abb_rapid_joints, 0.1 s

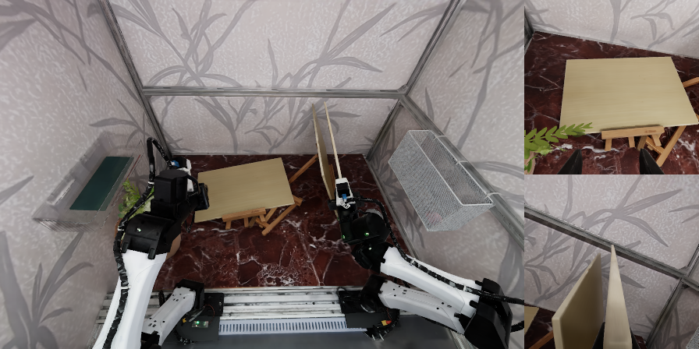R joints 46 52 29 41 44 -37, 286 -181 346, 97 0 23, -9 -92 39, 8. L joints -13 51 77 -60 -6 -18, 245 266 350, 83 -8 -56, 4 -98 20, 40. Camera -144 94 876, 65 -3 -76, -2 -100 2
T_ROB_R: MoveAbsJ [45.6,51.5,28.8,41.2,43.9,-37.1], vmax, fine, tool0;
T_ROB_R: g_MoveTo 8.0;
T_ROB_L: MoveAbsJ [-12.6,51.3,77.4,-60.0,-5.8,-17.9], vmax, fine, tool0;
T_ROB_L: g_MoveTo 39.7;

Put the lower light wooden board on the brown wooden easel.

T_ROB_R: MoveAbsJ [46.7,59.8,25.2,54.5,44.7,-36.8], vmax, fine, tool0;
T_ROB_R: g_MoveTo 0.0;
T_ROB_L: g_MoveTo 40.0;
